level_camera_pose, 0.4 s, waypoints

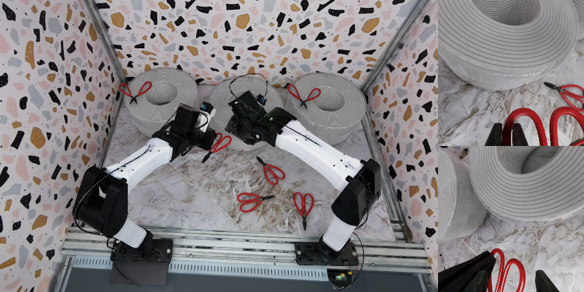R 59 698 499, -24 79 56, 83 47 -30, 42. L -21 760 514, 54 66 53, 82 -25 -52, 10. Camera 931, 0 85 52, 100 0 0
R515674375476579556583547470042 L495690379554566553582475448010

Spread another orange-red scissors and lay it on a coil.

R515676375477580555584545469042 L494686382554562558583476449000
